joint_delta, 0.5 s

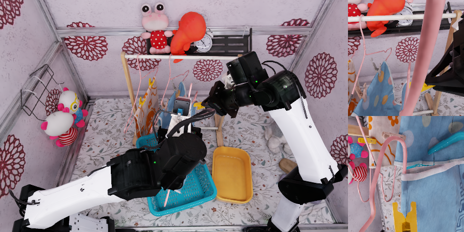R joints 34 104 141 -85 -11 60, 310 -48 411, 45 53 -72, -18 -74 -65, 13. L joints -77 77 95 -41 -62 -21, 210 28 466, 96 -22 -16, -23 -97 0, 4. Camera -130 61 886, 64 -1 -77, -2 -100 -1

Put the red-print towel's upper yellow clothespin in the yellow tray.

R500500503500499500487 L501498500500500500496
